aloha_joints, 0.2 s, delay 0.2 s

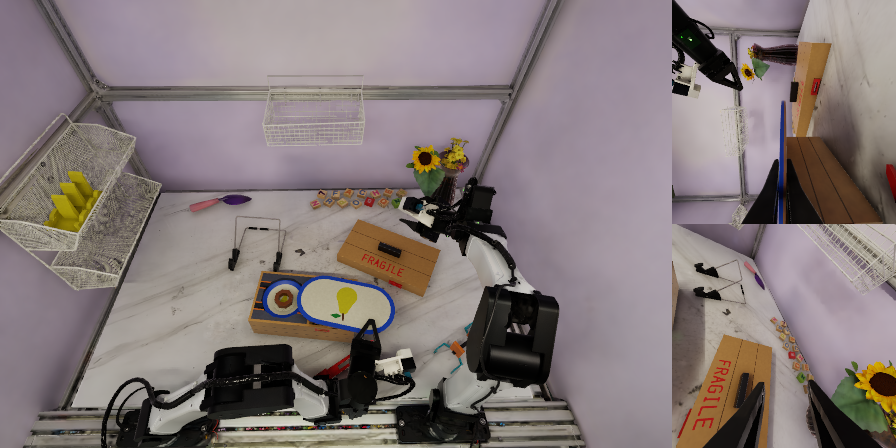R joints -12 92 68 -14 -50 -70, 437 -259 234, 65 64 -41, 73 -38 56, 43. L joints -85 136 64 66 -70 86, 197 -156 93, 96 -27 -4, -4 0 -100, 5. Camera -125 -61 881, 63 -2 -77, -2 -100 0
[-1.477, 2.373, 1.125, 1.160, -1.215, 1.495, 0.05, -0.216, 1.597, 1.181, -0.250, -0.874, -1.216, 0.47]

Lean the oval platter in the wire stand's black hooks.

[-1.478, 2.360, 1.117, 1.277, -1.235, 1.612, 0.00, -0.216, 1.597, 1.181, -0.250, -0.874, -1.216, 0.47]
